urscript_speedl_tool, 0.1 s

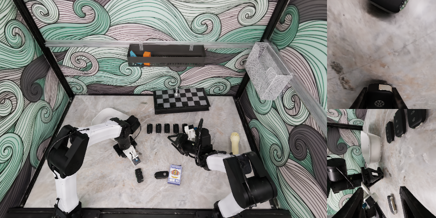R 46 777 453, -77 38 51, 39 92 -9, 51. L -186 865 426, -2 100 -2, -77 -3 -63, 33. Camera 887, 0 76 65, 100 0 0

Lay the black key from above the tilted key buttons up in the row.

speedl(in_tool([-0.076, -0.030, 0.025, 0.46, -0.16, 0.30]), a=5) # right
rq_move(114) # right
speedl(in_tool([0.006, -0.034, -0.094, 0.29, 0.22, -0.51]), a=5) # left
rq_move(255) # left
